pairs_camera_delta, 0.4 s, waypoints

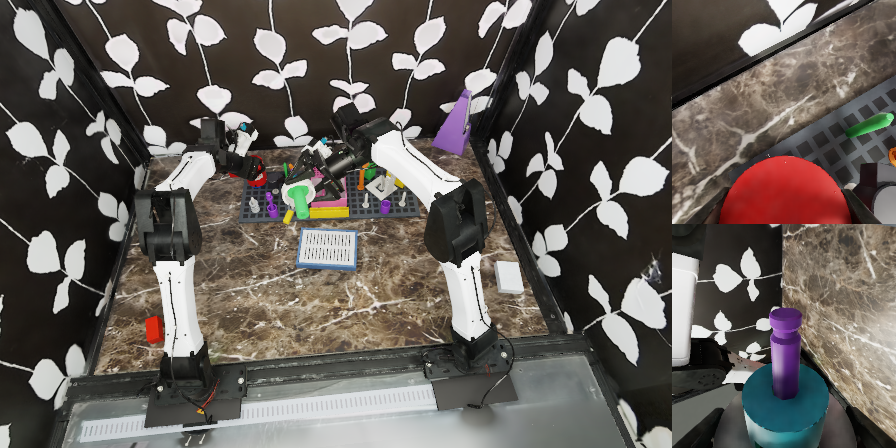R -84 -79 811, -85 49 21, 46 46 76, 75. L -252 -179 1063, 35 -8 93, 88 38 -29, 64. Camera 880, -1 -55 -84

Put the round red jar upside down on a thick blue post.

R: position x=-1 y=-1 z=+0 rotation rx=+0.0 ry=-0.4 rz=-0.1 grip=-41 | L: position x=+0 y=+4 z=+7 rotation rx=-1.5 ry=-0.3 rz=+0.5 grip=-41
